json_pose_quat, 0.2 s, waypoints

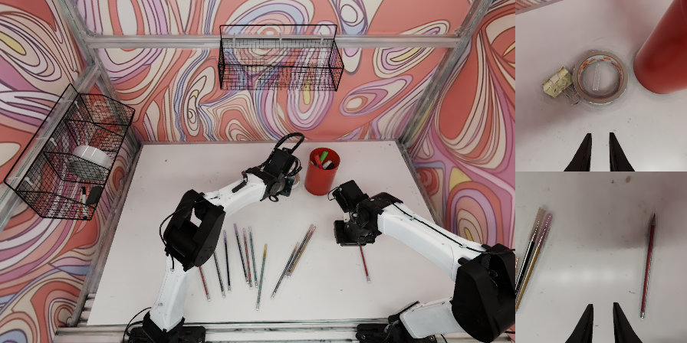R 247 -204 90, 16 -1 -99, -1 -100 1, 18. L 463 -23 95, 58 -26 -77, -38 -92 2, 18. Camera -117 64 875, 63 -1 -78, -1 -100 0
{"right": {"position": [0.247, -0.204, 0.090], "rotation": [0.005, 0.997, -0.006, 0.080], "gripper": 0.018}, "left": {"position": [0.463, -0.023, 0.095], "rotation": [0.074, 0.923, -0.181, 0.331], "gripper": 0.018}}

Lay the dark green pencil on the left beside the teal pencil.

{"left": {"position": [0.392, 0.014, 0.102], "rotation": [0.044, 0.953, -0.087, 0.287]}}
